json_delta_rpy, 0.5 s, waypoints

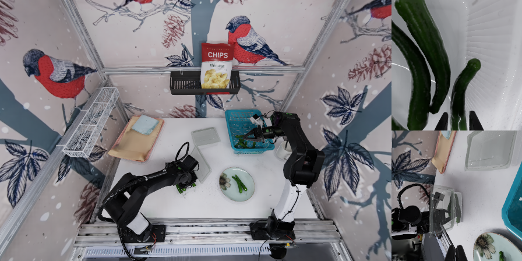R 398 -212 225, 10 89 -45, 22 -46 -86, 0. L 244 83 32, 23 -24 -94, 42 -85 32, 21. Camera -107 60 898, 64 -1 -77, -2 -100 0

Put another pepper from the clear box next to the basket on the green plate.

{"right": {"position": {"x": 0.2, "y": 0.1, "z": -0.1}, "rotation": {"roll": 0.1, "pitch": 0.0, "yaw": 0.0}}, "left": {"position": {"x": 2.2, "y": -3.3, "z": -15.2}, "rotation": {"roll": 0.1, "pitch": -0.1, "yaw": -0.1}, "grip": 0.23}}
